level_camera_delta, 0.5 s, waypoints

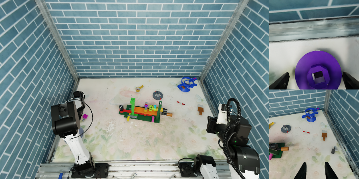R 400 612 317, 15 53 84, 98 0 -18, 32. L -427 883 459, -48 88 1, 5 1 100, 94. Camera 903, 1 77 64, 100 -1 0

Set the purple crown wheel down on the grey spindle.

R500500500 L494495502501499503501
